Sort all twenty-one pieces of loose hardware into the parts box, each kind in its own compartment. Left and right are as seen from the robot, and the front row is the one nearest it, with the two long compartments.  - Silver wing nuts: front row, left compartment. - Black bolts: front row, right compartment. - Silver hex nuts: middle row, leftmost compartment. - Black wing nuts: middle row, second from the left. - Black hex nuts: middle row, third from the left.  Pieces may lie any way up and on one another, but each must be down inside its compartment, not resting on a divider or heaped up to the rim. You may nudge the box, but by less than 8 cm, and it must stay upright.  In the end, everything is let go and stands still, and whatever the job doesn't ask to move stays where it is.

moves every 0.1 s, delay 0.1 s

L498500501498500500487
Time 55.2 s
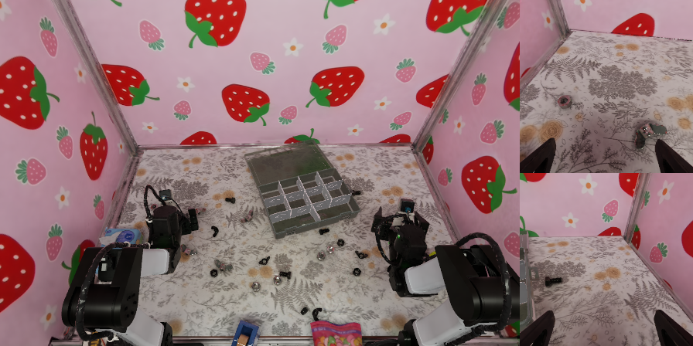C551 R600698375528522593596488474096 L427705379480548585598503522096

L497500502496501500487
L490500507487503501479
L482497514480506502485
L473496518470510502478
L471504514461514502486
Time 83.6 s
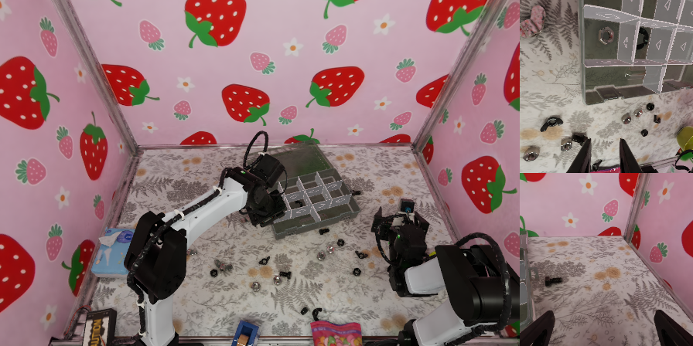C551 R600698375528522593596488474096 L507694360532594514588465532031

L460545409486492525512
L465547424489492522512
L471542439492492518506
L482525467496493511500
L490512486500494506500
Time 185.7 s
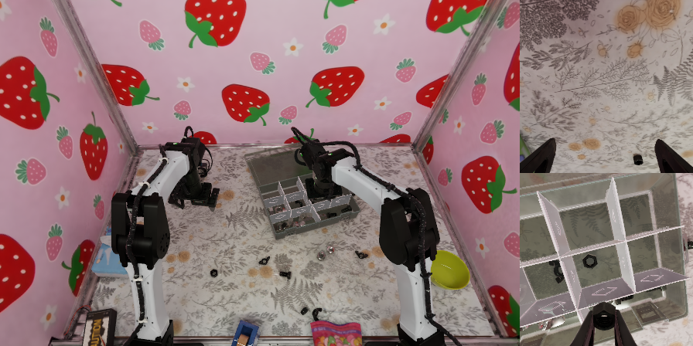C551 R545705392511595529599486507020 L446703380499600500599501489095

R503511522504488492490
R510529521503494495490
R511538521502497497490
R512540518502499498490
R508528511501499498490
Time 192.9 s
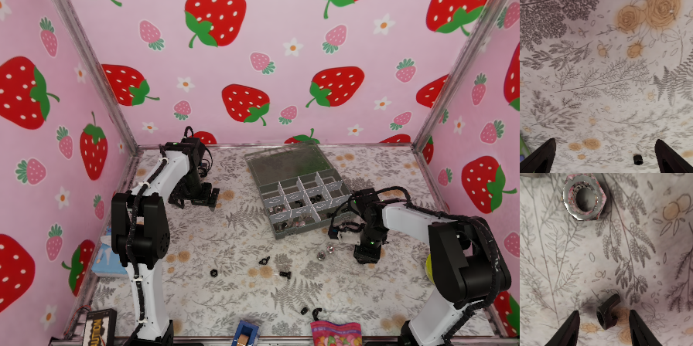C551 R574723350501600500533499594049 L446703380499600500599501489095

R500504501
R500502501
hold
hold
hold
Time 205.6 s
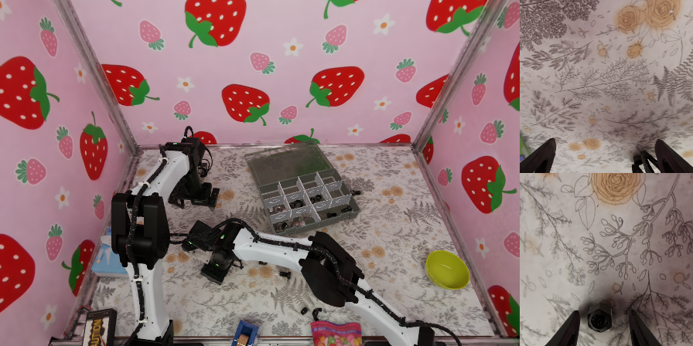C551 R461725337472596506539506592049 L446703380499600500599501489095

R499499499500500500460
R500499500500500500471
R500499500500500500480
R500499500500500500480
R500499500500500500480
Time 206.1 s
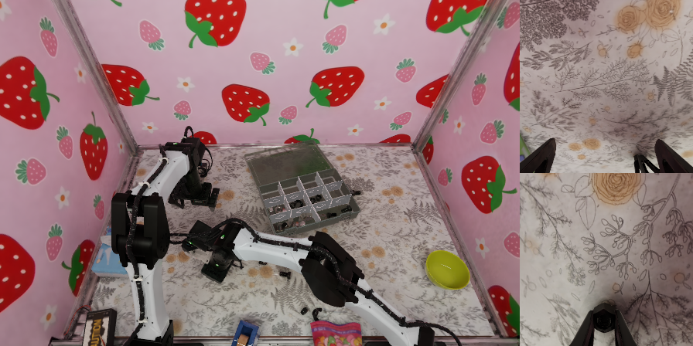C551 R461725337472596505539506592021 L446703380499600500599501489095

R501494500
R503490500
R514470504500502500490
R526451507499504500490
R547434518498509500490
R565424534498515501490
R576440548498520500490
R579463552496522498490
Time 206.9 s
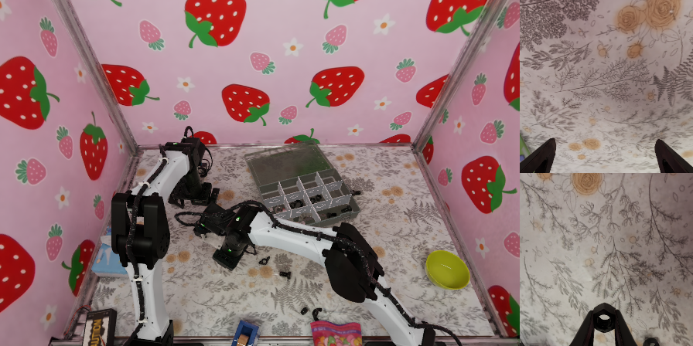C551 R474708343472596506547508588021 L446703380499600500599501489095

R576488548495521497490
R572501544493520496490
R570502542494520497490
R567494544495521499490
R568490545496521501490
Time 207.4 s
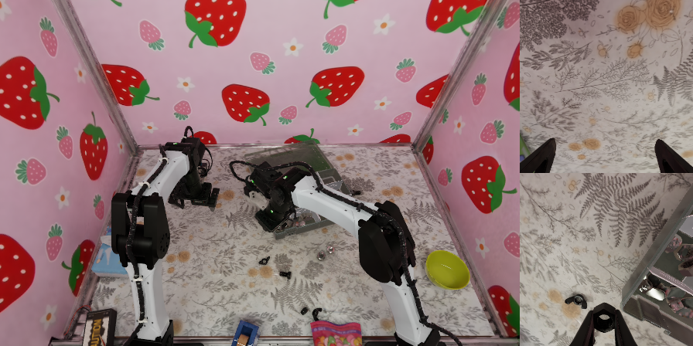C551 R504704366478597508572510569021 L446703380499600500599501489095

R568487546497521501490
R567486546497521502490
R564485547497521502490
R558490545497519501490
R554500540496517500490
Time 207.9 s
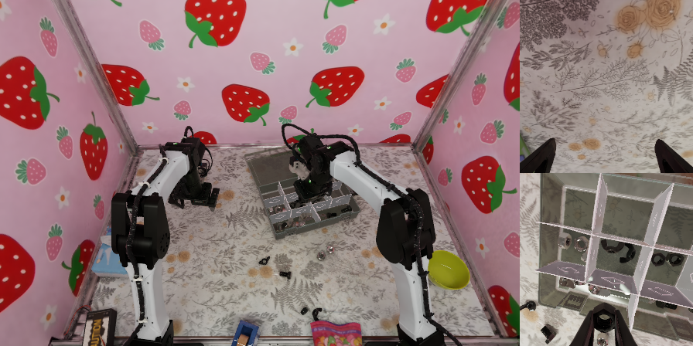C551 R529700385480597512588512546021 L446703380499600500599501489095

R536512526495512500490
R521516516496508500490
R503530507497503500490
R490543503
R486550501498499500490
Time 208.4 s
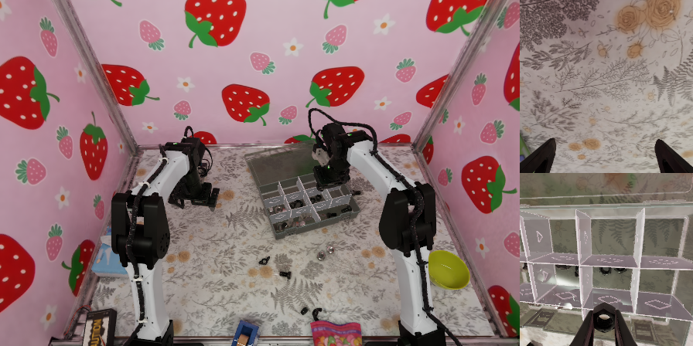C551 R545702399482597515594513530021 L446703380499600500599501489095

R485555499496499499490
R491541502
R498526503499501499490
R502514502
R502509501
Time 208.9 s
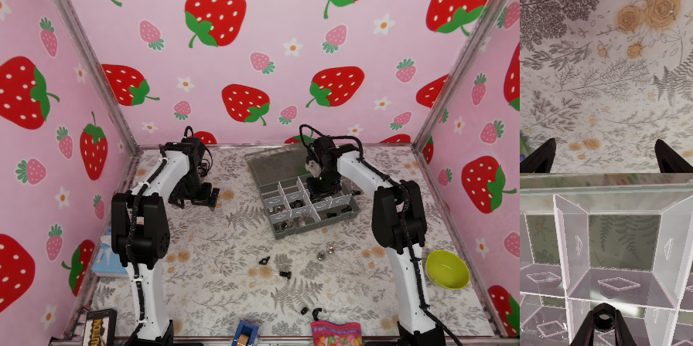C551 R542716399482598511594513531021 L446703380499600500599501489095

R502509499
R502510498
R502510497
R502510497
R503509497
R502507498
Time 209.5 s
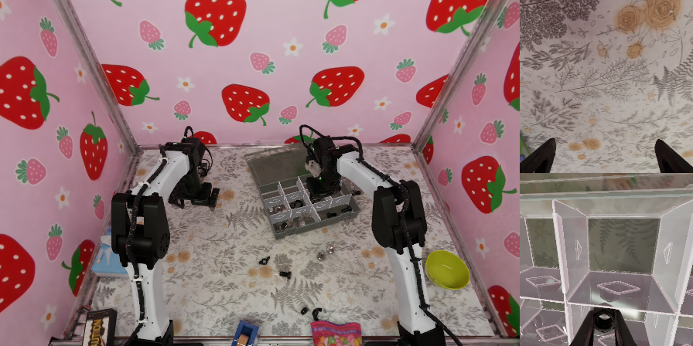C551 R541716399482598512594514530021 L446703380499600500599501489095

R502505499
R501503500
hold
hold
hold
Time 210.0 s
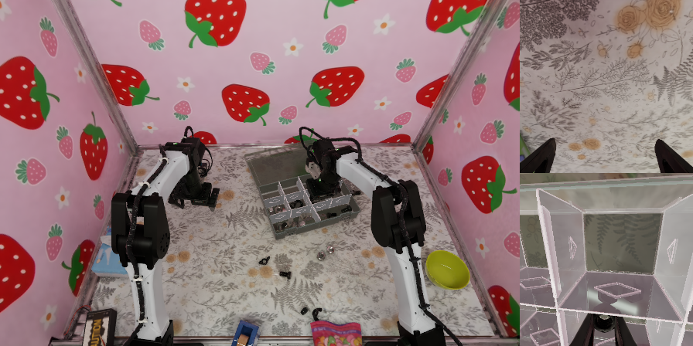C551 R542718399483598511595513530021 L446703380499600500599501489095

hold
hold
R500499500500500500514
R500499500500500500506
hold
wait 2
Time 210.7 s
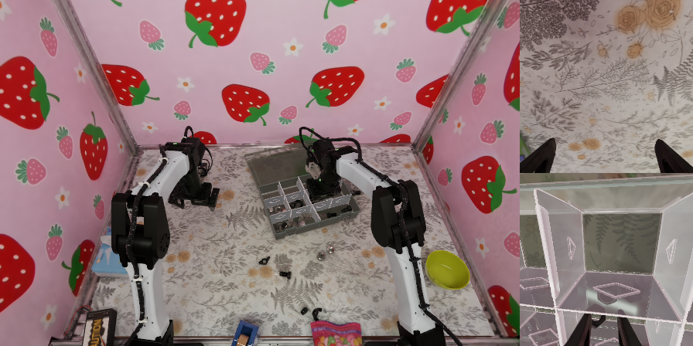C551 R542718399483598511595513530027 L446703380499600500599501489095

hold
hold
R501495499
R502490499
R505472497
R507454495
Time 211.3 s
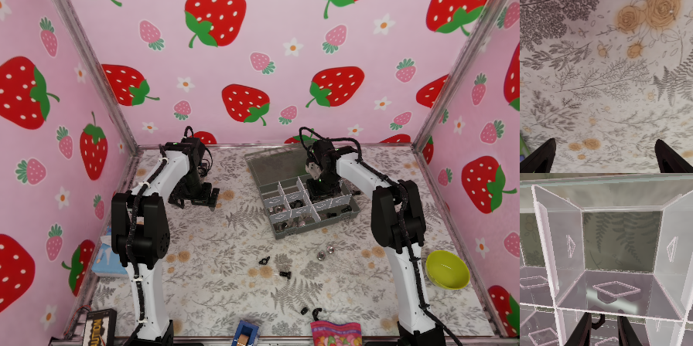C551 R542718399483598511595513530027 L446703380499600500599501489095

R506444494502499500500
R507441492503498500500
R501451478503492498500
R493461466504485497500
R482473446503476494507
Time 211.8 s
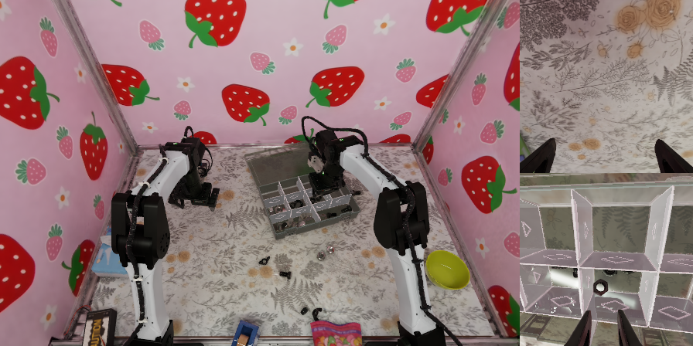C551 R543707395485598509594512532027 L446703380499600500599501489095

R471482432503468492507
R463485426504463492512
R463485428505462493508
R467488432505462494512
R469492433504463494508
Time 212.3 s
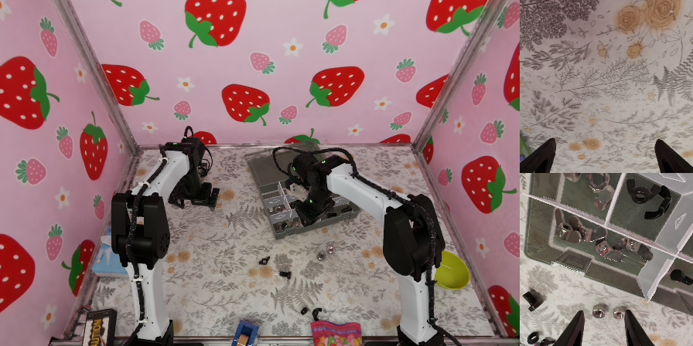C551 R531704366493600502575504566042 L446703380499600500599501489095

R471506432502463494506
R471516432501464495500
R477523444500470496500
R481523458501476498500
R488514479502485501500
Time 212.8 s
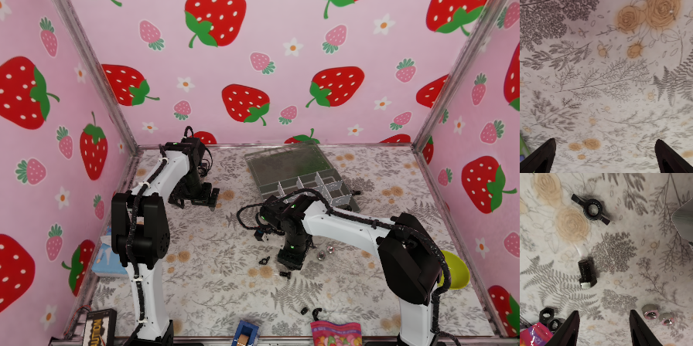C551 R519711338502600498538501593049 L446703380499600500599501489095

R494509492502491502500
R498503500502496502500
R500500500501497501500
R502500499
R503499498
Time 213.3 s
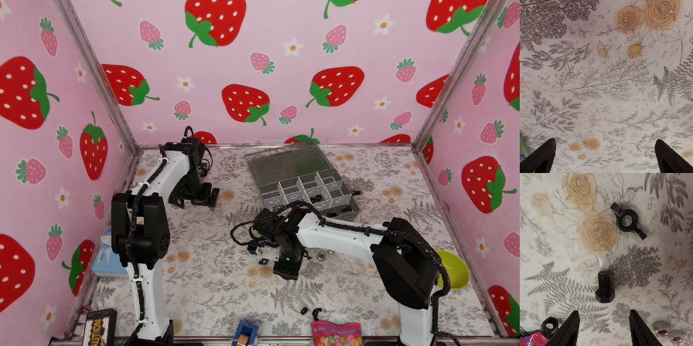C551 R516714335501600500530499596049 L446703380499600500599501489095

R503499498
R503499498
R503500498
R503499498
R502498499
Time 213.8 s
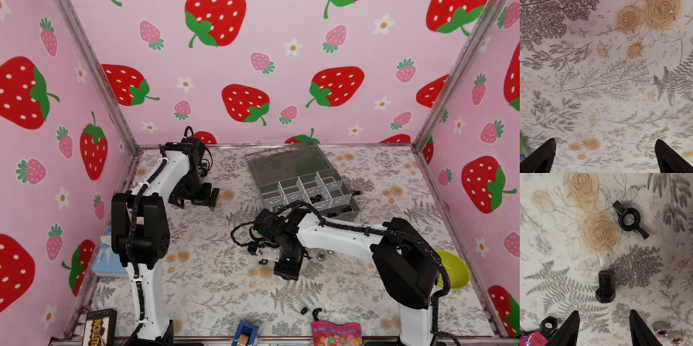C551 R516715334501600500528500596049 L446703380499600500599501489095

R500497500
R500497500
R500497500
R500497500
R501503500501498501500
R501508501501496501500
R501521501501496500500
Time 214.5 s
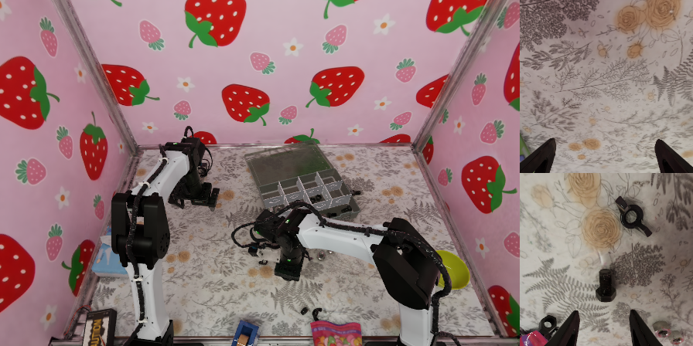C551 R517715334502600500527500596049 L446703380499600500599501489095

R499530503501496501500
R497529503
R497525503
R496518504
R497514503
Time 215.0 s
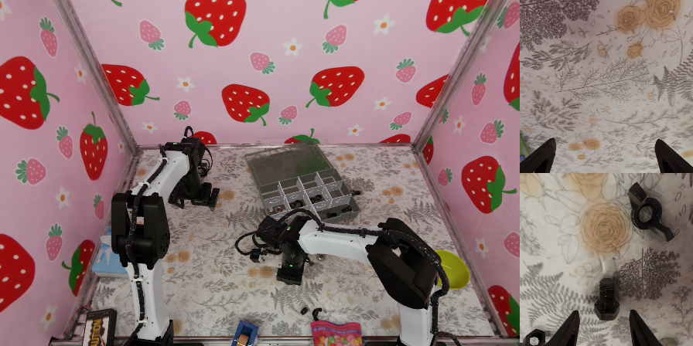C551 R518721334500600501523499597049 L446703380499600500599501489095

R499512502
R500512501
R501512500
R501512500
R501510500
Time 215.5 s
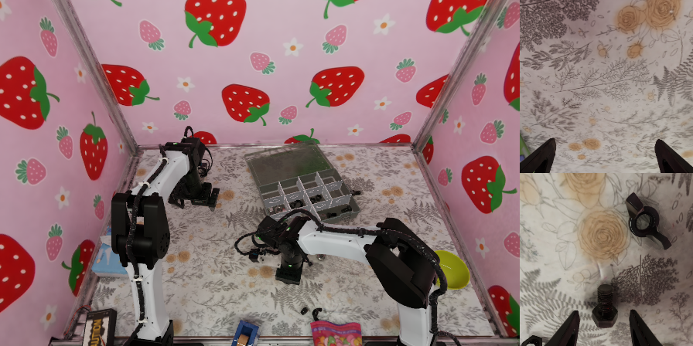C551 R517723334500600502523498597049 L446703380499600500599501489095

R501506500
hold
hold
hold
hold
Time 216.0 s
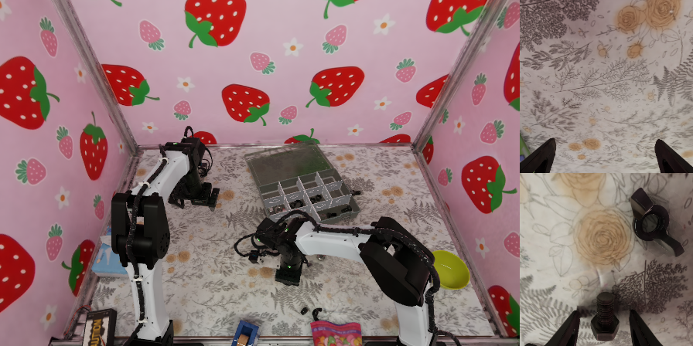C551 R517725334501600501523499597049 L446703380499600500599501489095

R501500500499500500460
R500500500499500500460
R500500500499500500470
R500500500500500500477
R500500500500500500477
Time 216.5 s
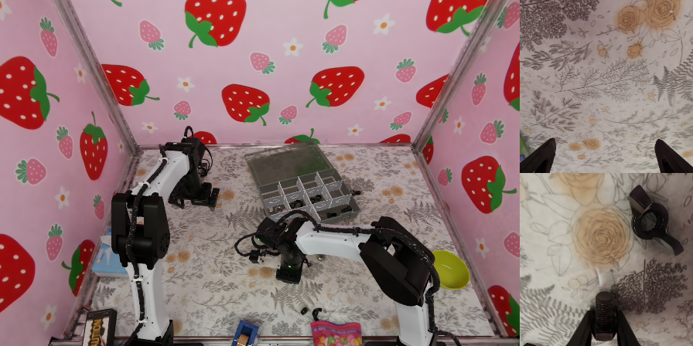C551 R517725334501600501523499597025 L446703380499600500599501489095

R500500500500500500477
R500495500
R500490500
R505471507500498500490
R509452514499496501490
R519441534500490503490
R527437548501485506490
R539451557501479507490
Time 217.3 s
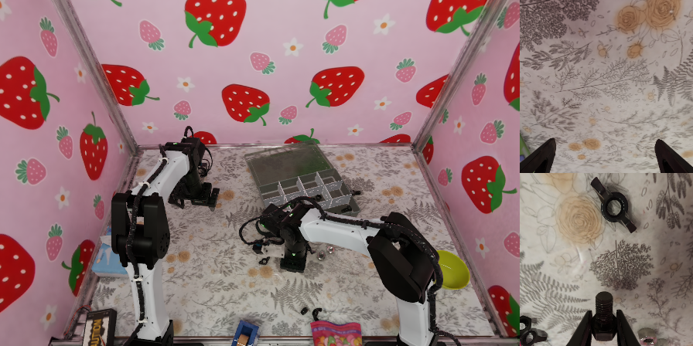C551 R521716342501600499520500598024 L446703380499600500599501489095

R544467559500475507490
R543479558499472507490
R539486559499470508490
R535492558499469509490
R534492555499469509490
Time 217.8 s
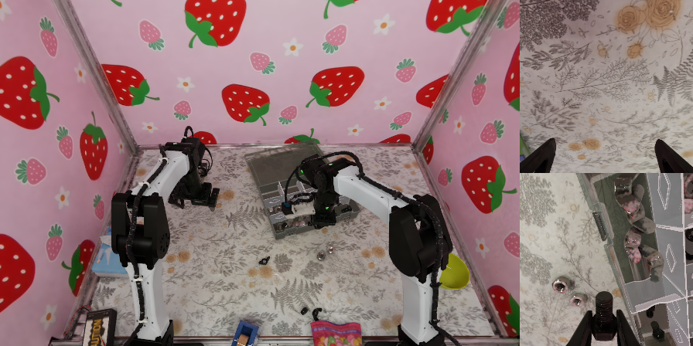C551 R541707370494600500499500600024 L446703380499600500599501489095

R525491545501473508490
R516491534502478507490
R503504513500483504490
R492516501499488503490
R486527493498492503490
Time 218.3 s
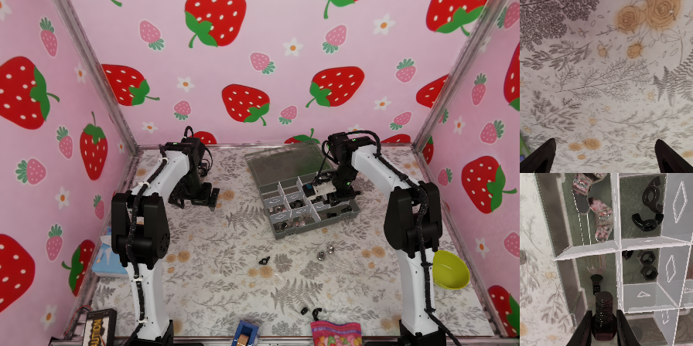C551 R553707389488599501478497598024 L446703380499600500599501489095

R484534492499495502490
R486527494499496501490
R489516497
R492504501
R494499500
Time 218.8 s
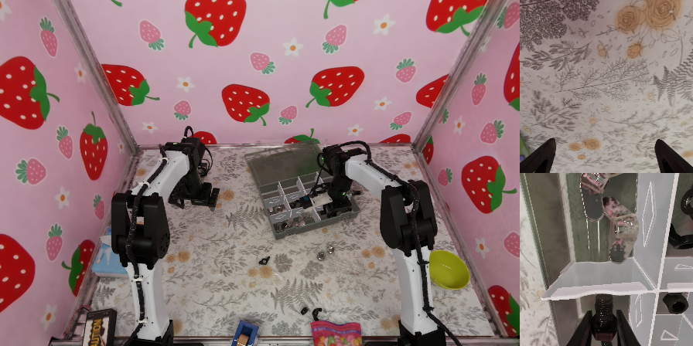C551 R551719386489599496472501596024 L446703380499600500599501489095

R494497499
R494497499
R494496498
R494496498
R494496498
R495496498
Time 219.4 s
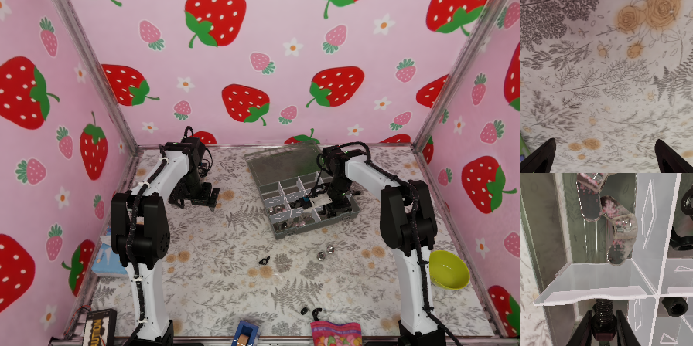C551 R551719386488599497472500596024 L446703380499600500599501489095

R496496499
R497495500
R499495500
R499496501
R500496501
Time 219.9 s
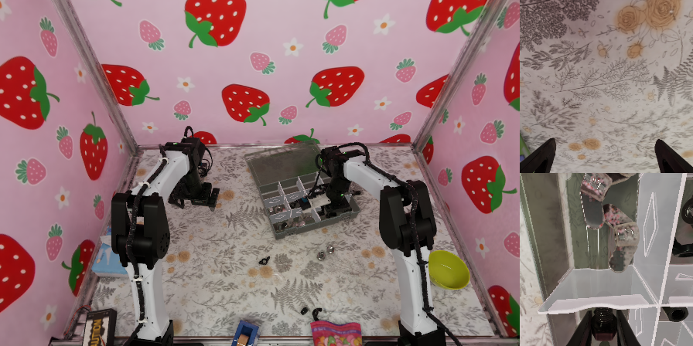C551 R550719386488599496471500596024 L446703380499600500599501489095

R500496501
R500496501
R500496501
R500496501
R500497500
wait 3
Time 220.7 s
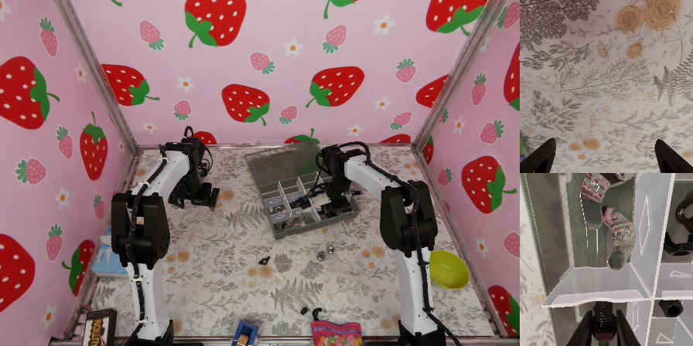C551 R550718386487599497471499596024 L446703380499600500599501489095

hold
R500501500499500499514
R500501500499500499506
hold
hold
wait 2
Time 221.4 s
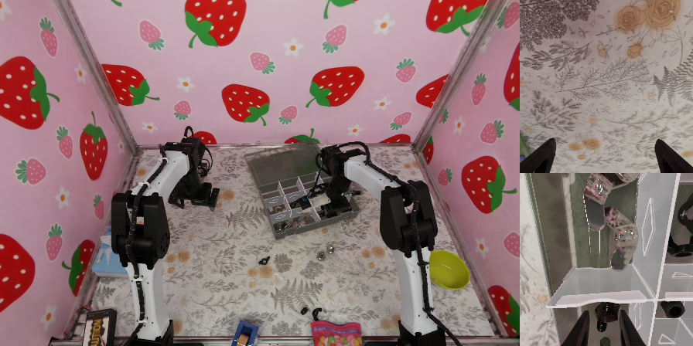C551 R550718386487599497471499596030 L446703380499600500599501489095

R501502501
R502497499
R503492499
R505474499
R507458499499501499500
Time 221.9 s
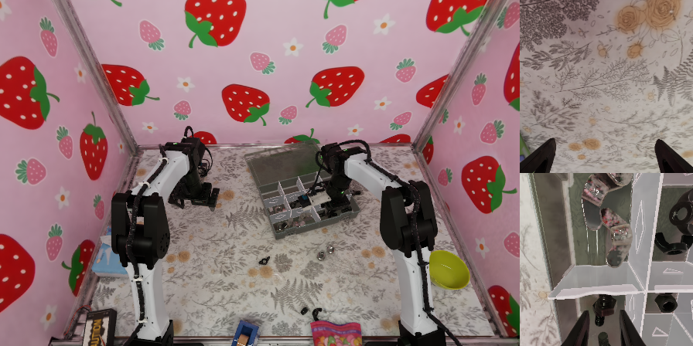C551 R549715386487599497471499596030 L446703380499600500599501489095

R508460485499508497500
R509467468498514495500
R509490440497527492500
R506507424497536489500
R503524430500538489509
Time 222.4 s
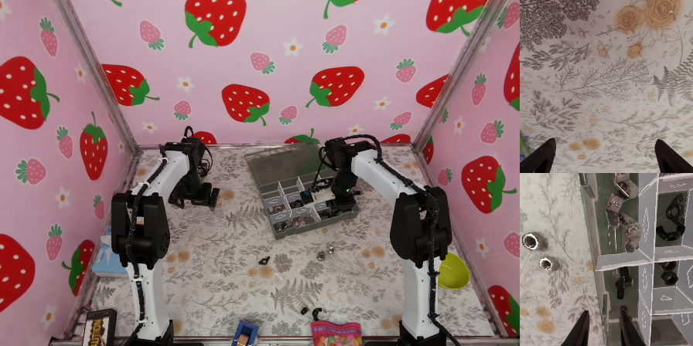C551 R551704379489599497480500598030 L446703380499600500599501489095

R501532450505537490509
R502529480507529494505
R503522497507521496500
R501510509508513499500
R502505509506508499500
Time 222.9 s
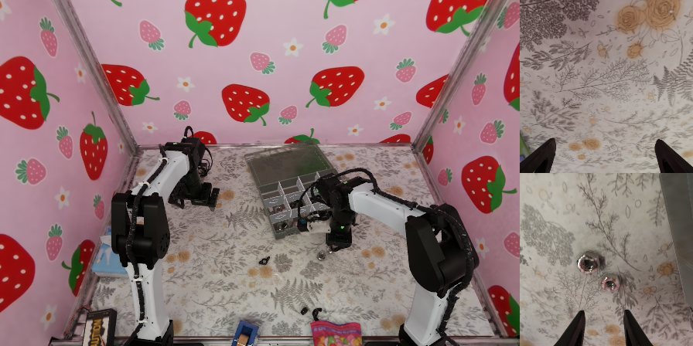C551 R551713355500600496516504599038 L446703380499600500599501489095

R503504505504505499500
R503503503503503499500
R503503502503502499500
R504503501502502499500
R503502500
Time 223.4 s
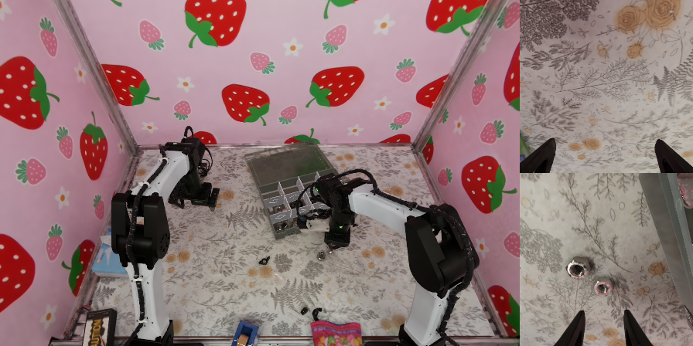C551 R551714356500600499520501598038 L446703380499600500599501489095

R502500501
hold
hold
hold
hold
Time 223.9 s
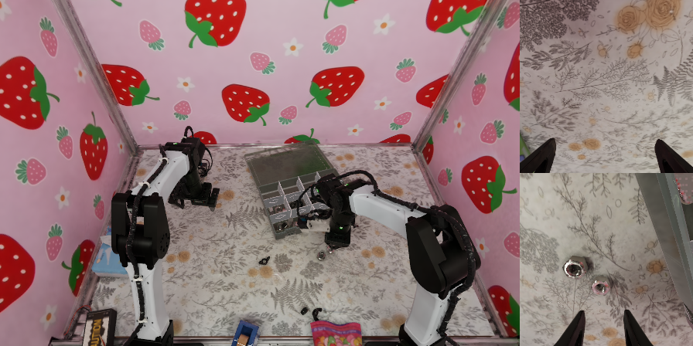C551 R551714357501600501521499598038 L446703380499600500599501489095

hold
R500505498500504500500
R500509497500507500500
R499522497500509500500
R498531499501508500500
R498529501501506500500
R497525503500503500500
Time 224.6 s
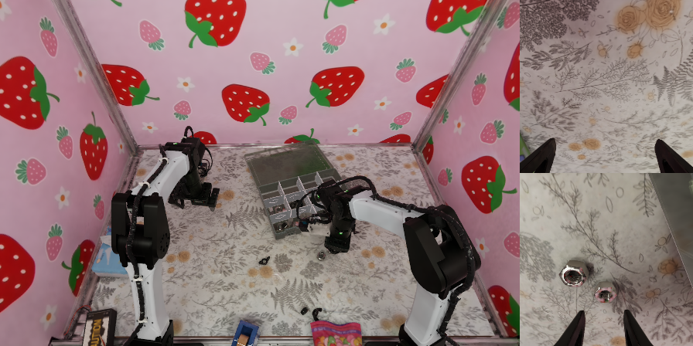C551 R552718355501600500528499596039 L446703380499600500599501489095

R496517504
R497513502
R498510500
R499510498
R499510497
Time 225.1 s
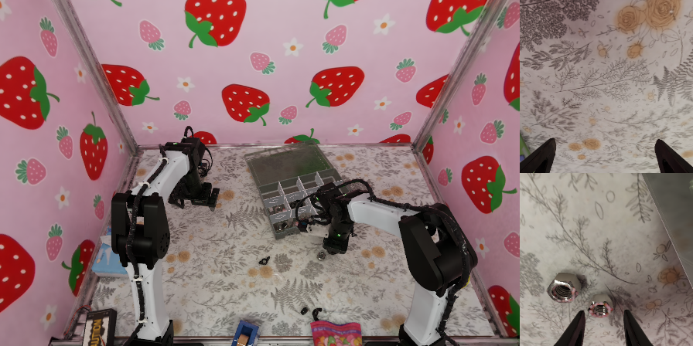C551 R552722356500600503531497595039 L446703380499600500599501489095

R499510497
R499509497
R499505498
hold
hold
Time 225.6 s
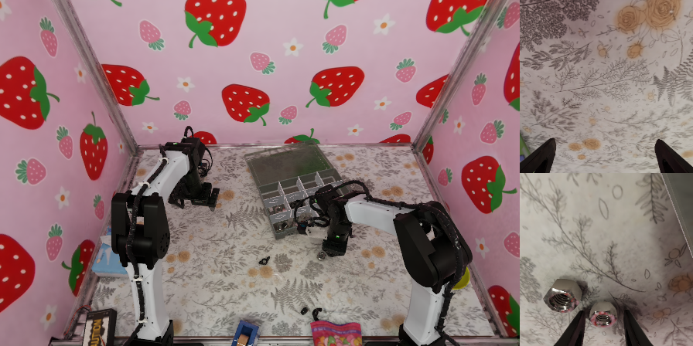C551 R552725355501600500531499595039 L446703380499600500599501489095

hold
R500500500500500500462
R500500500500500500462
R500500500500500500478
R500500500500500500477
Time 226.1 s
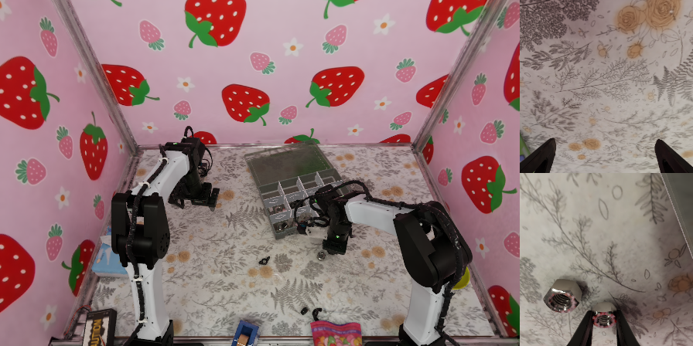C551 R552725355501600500531499595024 L446703380499600500599501489095

R500500500500500500477
R500495500
R500490500
R494470505500503502490
R488450510501507504490
R469435527502516509490
R455429536502525514490
R441444541499533519490
R436469540494537521490
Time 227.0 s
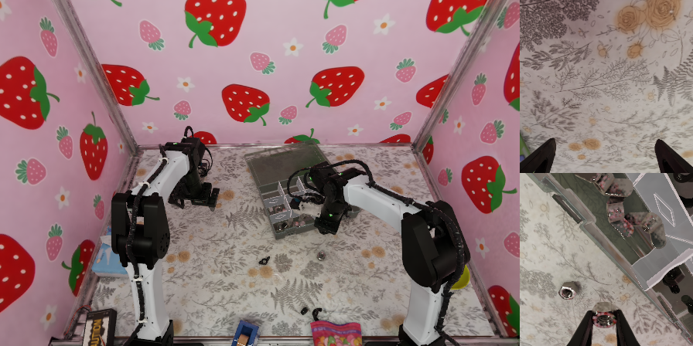C551 R541706367492599507545497589024 L446703380499600500599501489095

R432489538488538523490
R429493540487538526490
R438489537490533524490
R450485531493528520490
R467487521496519514490
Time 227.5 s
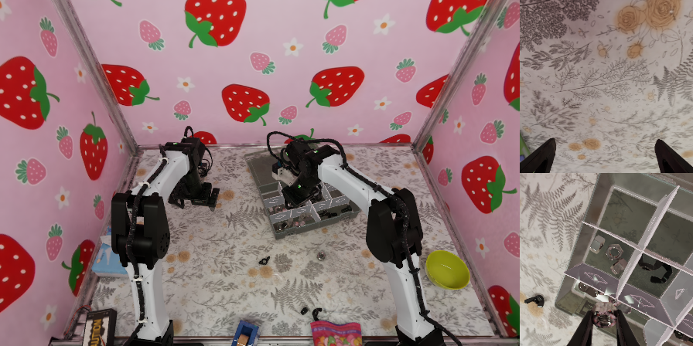C551 R517703384471595506576519562024 L446703380499600500599501489095

R479492513498512510490
R483510507499506507490
R481525507501503505490
R479536506501501504490
R480540505
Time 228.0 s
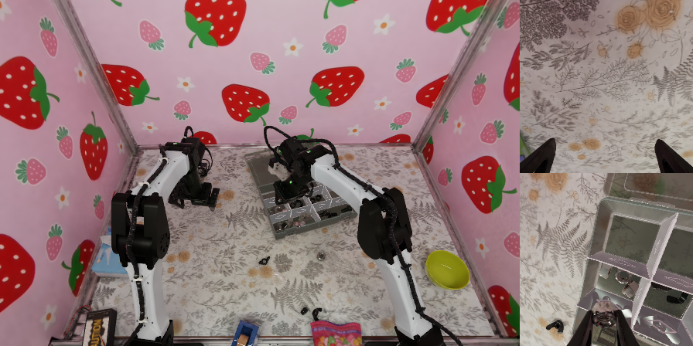C551 R511707387466594507582526550024 L446703380499600500599501489095

R487526506501501502490
R495512508501502502490
R499500508
R499498507
R499498507
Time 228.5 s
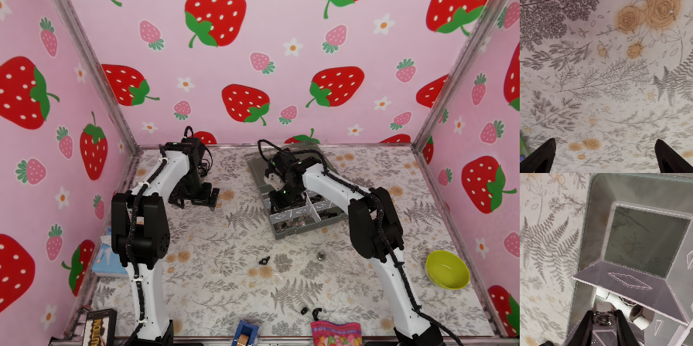C551 R508717386466594505583527549024 L446703380499600500599501489095

R499498506
R499498506
R499498506
R498498506
R498498505
R498498503
R498497502
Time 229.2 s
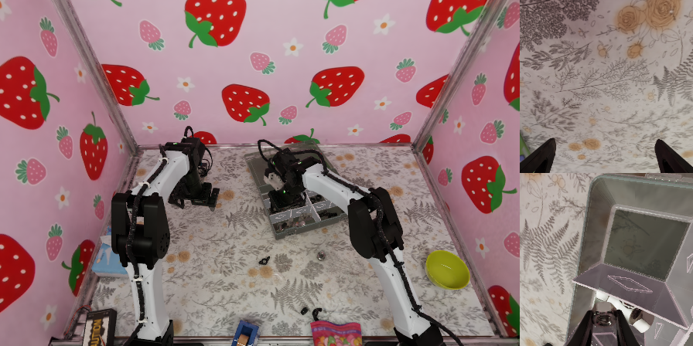C551 R507717387466594506583527549024 L446703380499600500599501489095

R498497502
R499497501
R499497501
R499497501
R499497501
R499497501
R500498501
hold
